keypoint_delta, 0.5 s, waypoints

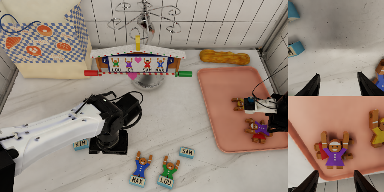R 430 636 323, 0 100 0, 27 0 96, 61. L -104 657 233, -9 100 2, 100 9 -1, 62. Camera 714, 1 83 56, 100 -1 0

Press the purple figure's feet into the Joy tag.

R500500500501500504499500495 L450493534512492548504501521
